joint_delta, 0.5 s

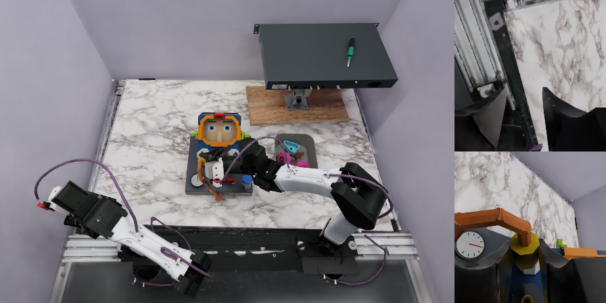R joints 54 93 50 30 -28 -54, 241 113 184, 14 97 -20, 70 5 71, 29. L joints 61 30 49 -69 0 -17, 70 416 178, 31 56 -77, 95 -26 18, 44. Camera -164 42 956, 49 -1 -87, -1 -100 1

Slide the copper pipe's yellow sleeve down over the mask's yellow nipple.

R469473401673450557490 L500500500500500500499
